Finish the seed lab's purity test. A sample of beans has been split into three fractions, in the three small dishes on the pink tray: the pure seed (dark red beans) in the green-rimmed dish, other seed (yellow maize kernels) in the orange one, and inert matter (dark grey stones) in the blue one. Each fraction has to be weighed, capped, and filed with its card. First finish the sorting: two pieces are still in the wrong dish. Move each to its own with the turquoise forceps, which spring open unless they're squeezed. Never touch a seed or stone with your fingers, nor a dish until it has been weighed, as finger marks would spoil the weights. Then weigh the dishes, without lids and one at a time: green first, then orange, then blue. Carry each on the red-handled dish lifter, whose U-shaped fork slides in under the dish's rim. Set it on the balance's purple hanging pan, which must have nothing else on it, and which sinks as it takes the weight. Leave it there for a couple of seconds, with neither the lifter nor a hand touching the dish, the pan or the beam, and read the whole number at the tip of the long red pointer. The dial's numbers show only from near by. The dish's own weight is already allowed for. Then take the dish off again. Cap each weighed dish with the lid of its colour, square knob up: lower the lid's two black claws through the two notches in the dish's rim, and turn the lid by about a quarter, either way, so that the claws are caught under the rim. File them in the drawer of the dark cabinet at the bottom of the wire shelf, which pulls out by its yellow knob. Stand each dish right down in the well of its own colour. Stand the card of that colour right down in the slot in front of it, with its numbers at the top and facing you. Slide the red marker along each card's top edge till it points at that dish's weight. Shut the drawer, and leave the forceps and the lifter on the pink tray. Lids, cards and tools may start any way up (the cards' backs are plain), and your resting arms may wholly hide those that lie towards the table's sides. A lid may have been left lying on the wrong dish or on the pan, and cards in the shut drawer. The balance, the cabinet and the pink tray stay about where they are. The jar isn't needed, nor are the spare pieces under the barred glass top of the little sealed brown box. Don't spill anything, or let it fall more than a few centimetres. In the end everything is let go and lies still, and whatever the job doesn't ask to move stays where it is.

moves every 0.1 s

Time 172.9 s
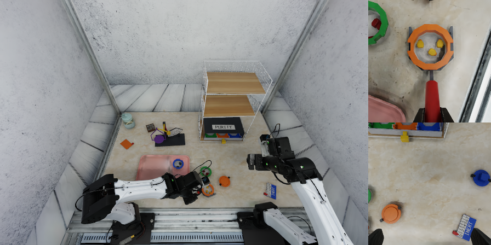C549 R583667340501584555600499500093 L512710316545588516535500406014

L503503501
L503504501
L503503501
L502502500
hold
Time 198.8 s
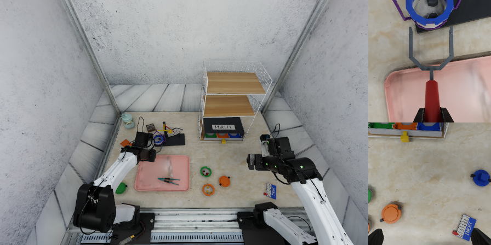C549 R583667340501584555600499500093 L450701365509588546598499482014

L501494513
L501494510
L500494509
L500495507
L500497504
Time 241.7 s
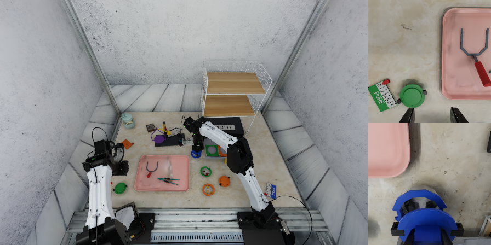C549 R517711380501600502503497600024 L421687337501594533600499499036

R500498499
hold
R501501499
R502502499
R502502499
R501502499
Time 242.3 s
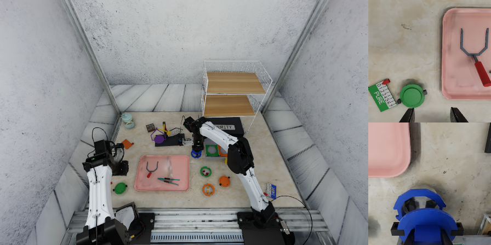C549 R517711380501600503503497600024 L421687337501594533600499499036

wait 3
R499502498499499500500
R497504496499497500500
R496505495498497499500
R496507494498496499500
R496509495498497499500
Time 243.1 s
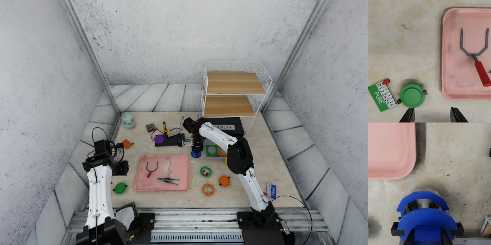C549 R517711379501600503500497600024 L421687337501594533600499499036

R498509496498498499500
R499509497
R500509498
R500508499
R500508498
R500508498
R500508498
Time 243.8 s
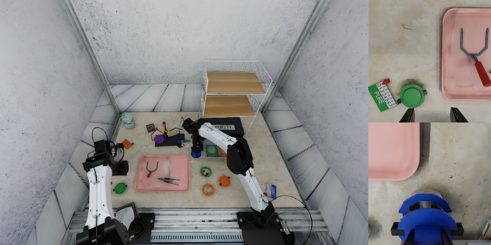C549 R516712378502600502499498600024 L421687337501594533600499499036

R499506499
R499506499
R499506499
R500505499
R500505500
R500502500
hold
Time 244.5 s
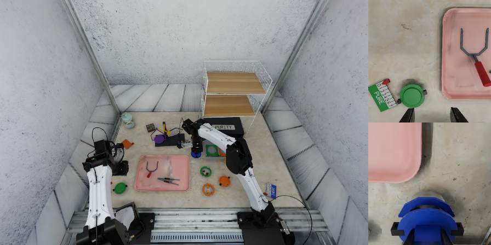C549 R516714378503600501499499600024 L421687337501594533600499499036

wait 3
R500502500
R500505500499500499500
R500505500
R501508499
R501507499498500499500
R501504499
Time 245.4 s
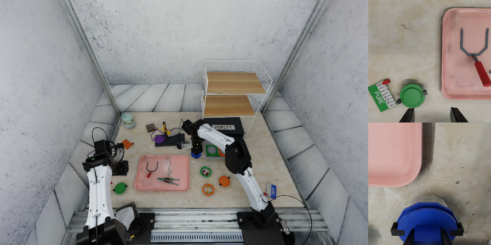C549 R516716378503600500499500600024 L421687337501594533600499499036

R501504499
R501502500
hold
hold
R501501500500500499519
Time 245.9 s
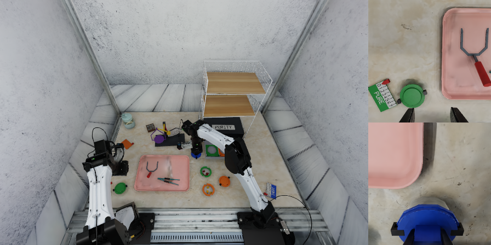C549 R516717377503600499499501600027 L421687337501594533600499499036

R501501500500500499519
R501500500500500500513
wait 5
R501493500
R501485500
R500473499501504500540
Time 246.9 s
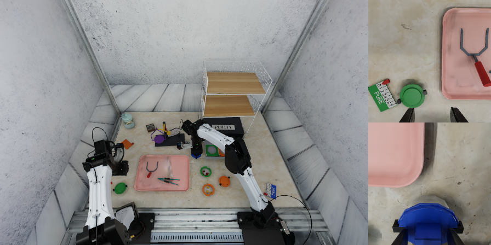C549 R516715378503600499498501600052 L421687337501594533600499499036

R500463499502507500540
R502465498504527503527
R504469496506546506507
R505481494507560509500
R501485498512567514500
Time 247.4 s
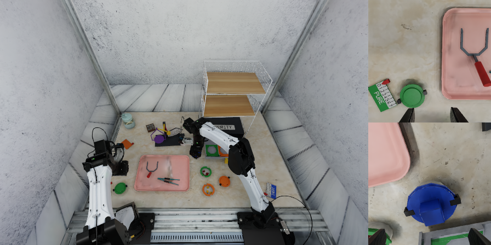C549 R518709375502600501537498593087 L421687337501594533600499499036

R495495505514567517500
R490504511514566519500
R487500516513547516500
R486492516511530512500
R486483516510516509500
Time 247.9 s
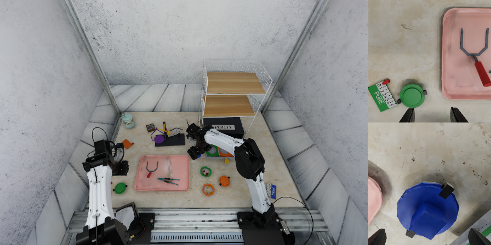C549 R519715374495599510583499556087 L421687337501594533600499499036

R489480512509509507500
R493481509507505505500
R495481507507504504500
R496484506506502503500
R498489504504501502500
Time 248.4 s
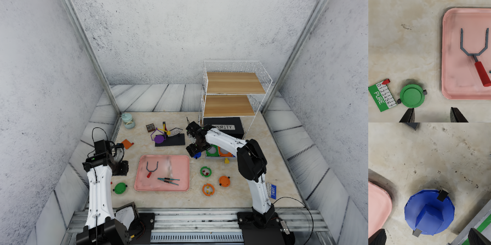C549 R516710377491598517586500551087 L421687337501594533600499499036

R500497501
R502503499
R502504499
R501503499
hold
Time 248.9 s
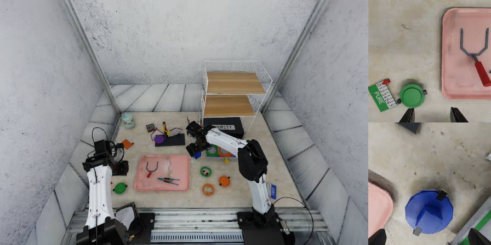C549 R516710377491598518586499551087 L421687337501594533600499499036

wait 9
R500508502
R499514503
R499518504
R499520505
R499518505
R499517503
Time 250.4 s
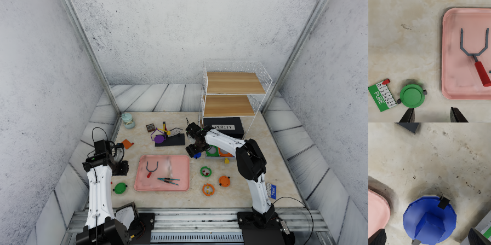C549 R516713378490598518586499551087 L421687337501594533600499499036

R499516502
R500516501
R500516502
R500515502
R499513502
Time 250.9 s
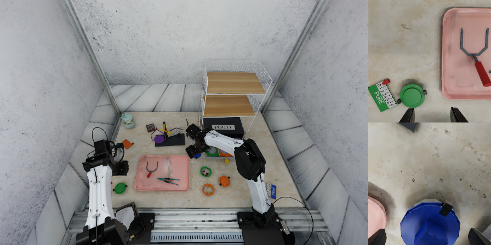C549 R516716378490598518586499551087 L421687337501594533600499499036

R500511501
R500509500499500499495
R501509500499500499495
R501508500499501499494
R501508501499501499494
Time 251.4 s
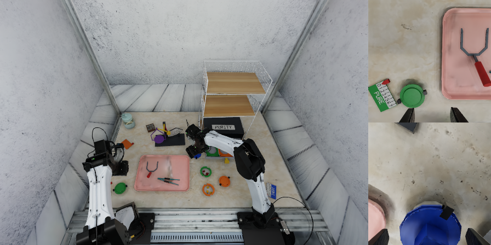C549 R515717378490598518586499551081 L421687337501594533600499499036

R501507500499501499495
R501505500
hold
hold
hold
R500500500500500500495
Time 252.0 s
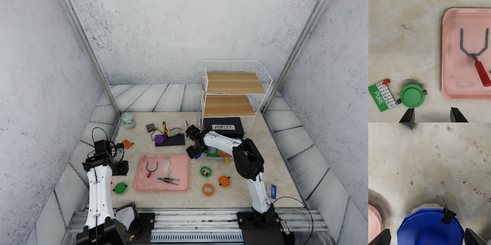C549 R515719378491598517586499551077 L421687337501594533600499499036

R500500500500500500495
R500500500500500500494
R500500500500500500494
R500500500500500500494
R500500500500500500494
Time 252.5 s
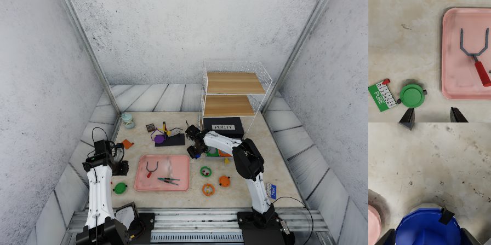C549 R516719378491598518586499551066 L421687337501594533600499499036

R500500500499500501494
R500500500499500501494
R499500499499500501495
R500500500500500500495
R500500500500500500507
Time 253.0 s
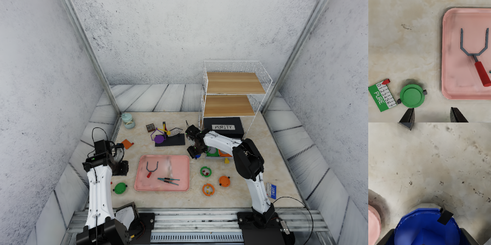C549 R516719378491598518586499551065 L421687337501594533600499499036

hold
hold
hold
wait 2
R500496500500500500490 L512492502502500500520
R500492500 L525484504505500500520
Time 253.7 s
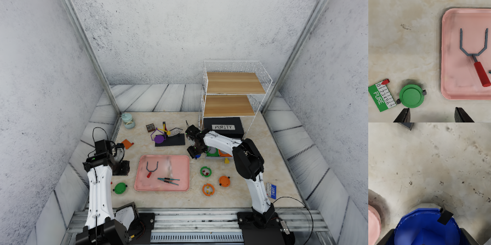C549 R516719378491598518586499551065 L423687337501594534600499498051

R500490500 L530479504506499500510
R499477501 L532482503509496500500
R499464501 L533490504511494500500
R498463502 L526497503509493500500
R499456501502497499490 L523503505509492500500
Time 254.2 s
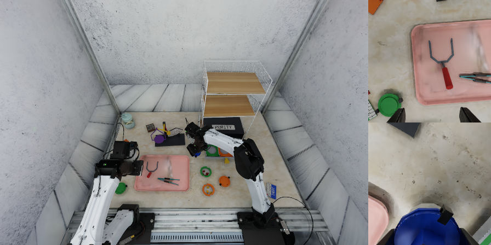C549 R515713379492598517586498551064 L439682338504589545600500491056

R501451498502494497490 L523504508510491500500
R501453498502493497490 L519503508510492500500
R502451496503490495490 L522502510513491500500
R505451492502487491490 L524501512517490499500
R506451489503485490490 L534503513520492500500
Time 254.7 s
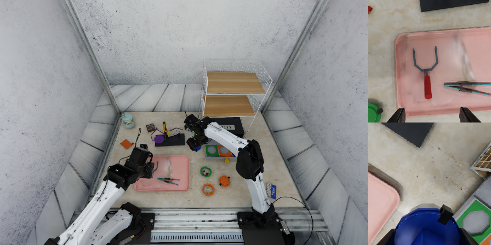C549 R514697380493598520582495557064 L452685338505584554599501490056

R505455486502484489490 L534502515522490499500
R508473485500488489490 L521497516519488498500
R509497487499490490490 L520495518521487497500
R508518489499492492490 L524497518522488497500
R507526492500493493490 L530500515522492499500
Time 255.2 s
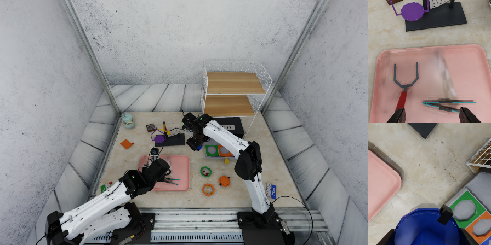C549 R516695375501599516574488567064 L466687340505571570600502491056

R501512497503495497490 L533500516523492498500
R495492504506496501490 L534496517526491497500
R493483506507497503490 L529494515524492496500
R496483504506497502490 L530493515524492495500
R497483503505497502490 L531492516525492494500
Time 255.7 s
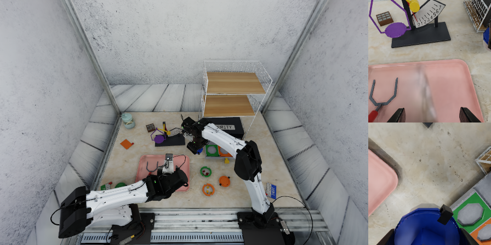C549 R517700375503599516572487568064 L481691344503554584600505493056

R497483502505497502490 L535495514525494496500
R497484502505498502490 L534495512524495496500
R498485501504499502490 L531492512523495495500
R499489501503499502490 L530491511522495495500
R500495501 L527492509520495496500
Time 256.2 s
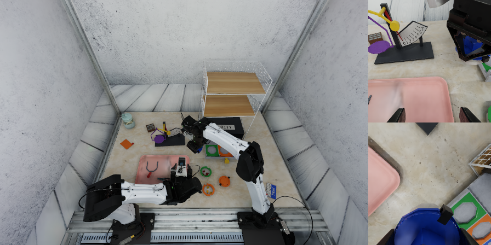C549 R516695375501598520571485569064 L496694347503533594600504495056

L525493508518496497500
R500502500 L523491507516496498500
R501502500 L523491507515496498500
R501502500 L523491506514497498500
R501502500 L525490506513497497500
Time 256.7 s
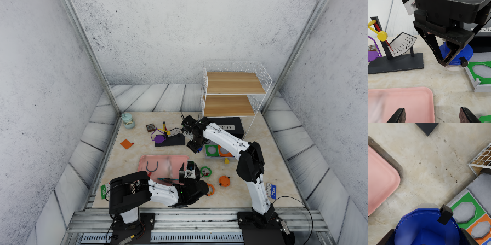C549 R516695375501598521570485569064 L506697349503519598600506496056

R500502500 L525489506513497496500
R500502500 L525489507512497496500
R500502500 L525491507511497497500
R500502500 L524491507510497497500
R500502500 L517490505508497497500
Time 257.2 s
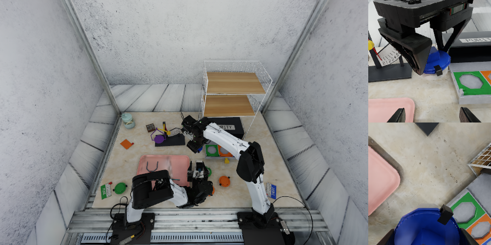C549 R516695375501598521570485569064 L516697352503508600600505496056

L512491506506498497500
L508493507505498498500
L508496509504498499500
L508499508504498500500
L506499509503498500500
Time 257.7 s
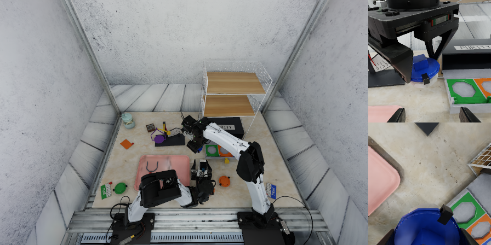C549 R516695375501598521570485569064 L521696354503503600600503497056

L506500509503498500500
L506500509
L506501508
L504501505
L502502503
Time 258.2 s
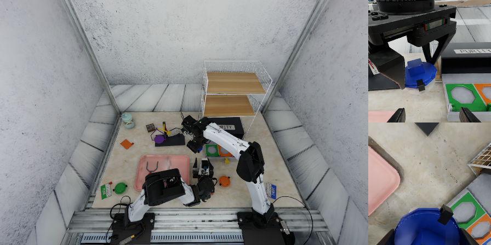C549 R516695375501598521570485569064 L522695357502501600600502498056

L501503502
L501503502
L501504502
L501503502
hold
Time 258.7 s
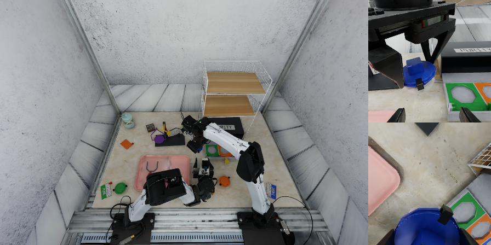C549 R516695375501598521570485569064 L523696357501501600600503499056

hold
hold
hold
hold
hold
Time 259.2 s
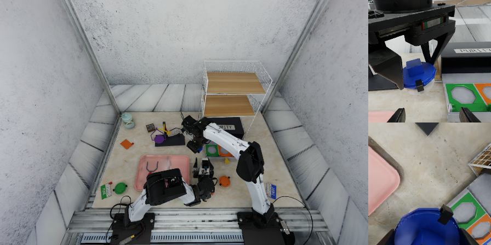C549 R516695375501598520570485570064 L523696357501500600600503499056

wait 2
L500500504
L501500507
L502501509
L503501509
L503501508
L503501508
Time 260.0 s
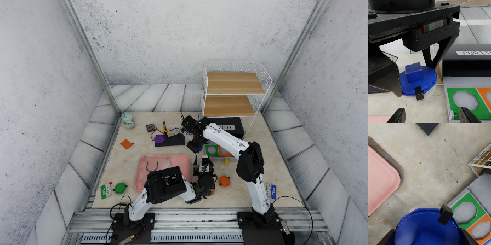C549 R516695375501598520570485570064 L523695361500500600600502500056

L503502506
L503502503
L503502500
L503502499
L502502499
L502502499
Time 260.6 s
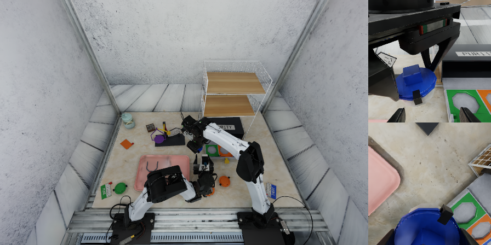C549 R516695375501598520570485570064 L523695362500500600600502500056

L502502499
L501501499
L501501499
hold
hold
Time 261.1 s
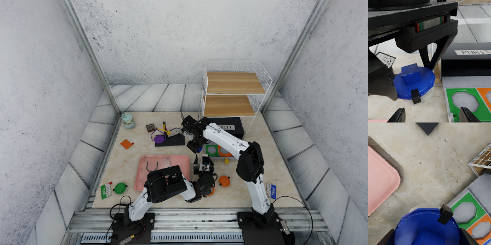C549 R516695375501598520570485570064 L523696362501501600600503499056

hold
L502500503
L503500506
L505500507
L501500509
L498500509
L496500509
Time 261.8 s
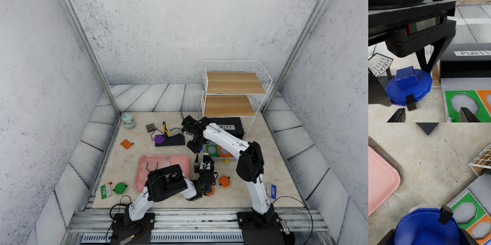C549 R516695375501598520570485570064 L524696364501501600600503499056

L497500507
L498500504
L499500502
hold
hold
R500500500500514502490
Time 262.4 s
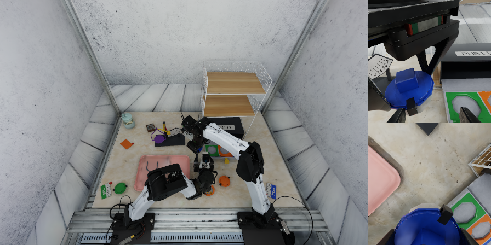C549 R516695375501598520571485569064 L524696365502501600600503498056

R500500500500527505490
R500500500500538508490
R501500500500544509490
R501500500500547510490
R501500500500549510490
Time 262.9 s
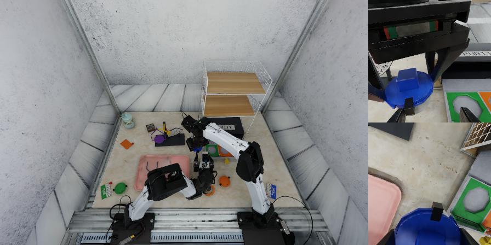C549 R516695376501598520594493532064 L524696366501501600600503499056

R501500500500549510490
R501500500500550510490
R501500500500550510490
R501500500500550510490
R501500500500550510490
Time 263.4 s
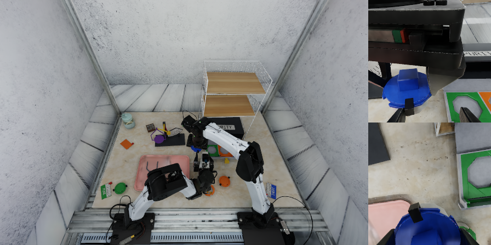C549 R516695376501598520597504474064 L524696366501501600600503499056

R501500500500550510490
R501500500500550510490
R501500500500550510490
R501500500500537507490
R501500500500523504490
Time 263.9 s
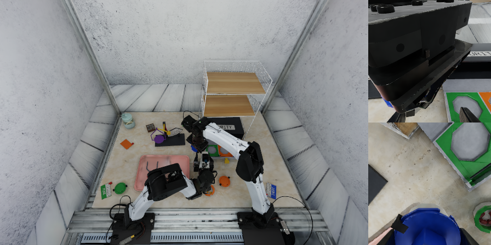C549 R516695376500598520569514429064 L524696366501501600600503499056

R501500500500512502490
R502500500500506500490
R502500500500504500490
R502500500
hold
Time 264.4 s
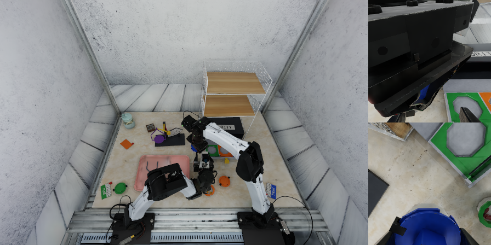C549 R516695376500598520563515424064 L524696366501501600600503499056

hold
hold
L500500486
L500500474
L491498465499500500500
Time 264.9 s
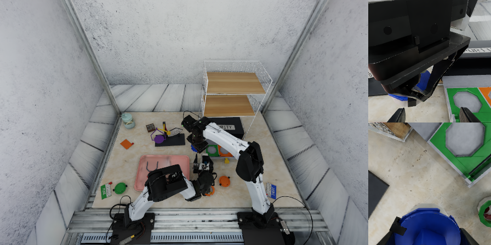C549 R516695376500598520563515424064 L523698362503502600600506497056

L483493461497499498500
R514489495500496498490 L472486472496497496500
R527478490500493498490 L468482483495496494500
R545479487500488496490 L468487490494496496500
R558479486501484496490 L469494492493497498500
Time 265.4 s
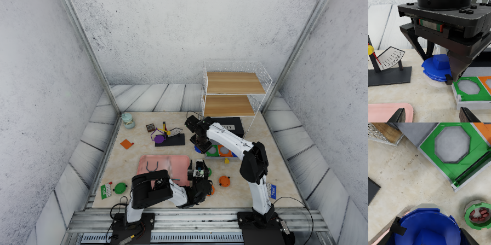C549 R524693373503598518567511427064 L515694352504507600600503496056

R564486491502478496490 L470498493492497500500
R561494497503473496490 L471498494492497501500
R558501503503469496490 L471499494491498501500
R555504506503467496490 L470500493490499501500
R554504510503465496490 L467501494489499501500
